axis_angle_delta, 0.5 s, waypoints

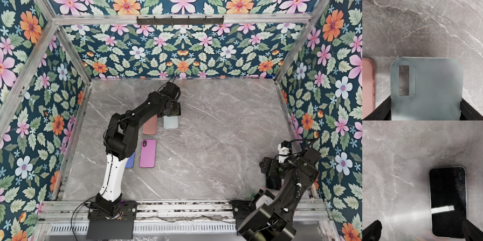R 156 -378 99, 42 6 -91, -22 -96 -17, 95. L 471 67 57, 37 -11 -92, 3 -99 13, 75. Camera -121 10 970, 51 0 -86, -1 -100 -1

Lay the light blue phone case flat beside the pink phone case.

right position: -2.7 -1.7 -3.5; rotation: -0.65 0.74 0.17 7.1; gripper: 9.5
left position: -0.6 0.7 -3.6; rotation: 0.91 0.37 -0.17 8.7; gripper: 5.8
